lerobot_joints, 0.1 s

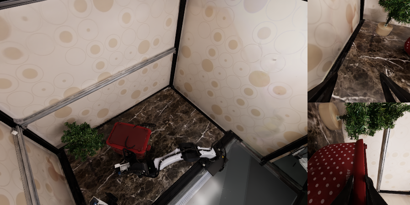R joints 67 140 105 25 62 -77, 378 193 174, 100 6 -8, 8 -6 99, 25. L joints 45 45 22 -17 24 17, 226 450 130, 77 24 -58, 31 -95 1, 95. Camera 8 247 1133, 47 -38 -80, -62 -79 1
{"right_j1.pos": 67.4, "right_j2.pos": 140.1, "right_j3.pos": 104.9, "right_j4.pos": 24.6, "right_j5.pos": 62.4, "right_j6.pos": -77.1, "right_grip.pos": 26, "left_j1.pos": 44.5, "left_j2.pos": 44.5, "left_j3.pos": 22.3, "left_j4.pos": -16.6, "left_j5.pos": 24.1, "left_j6.pos": 17.3, "left_grip.pos": 100}

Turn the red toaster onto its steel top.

{"right_j1.pos": 67.9, "right_j2.pos": 140.8, "right_j3.pos": 105.8, "right_j4.pos": 22.6, "right_j5.pos": 63.1, "right_j6.pos": -76.1, "right_grip.pos": 0, "left_j1.pos": 44.5, "left_j2.pos": 44.5, "left_j3.pos": 22.3, "left_j4.pos": -16.7, "left_j5.pos": 24.1, "left_j6.pos": 17.4, "left_grip.pos": 100}
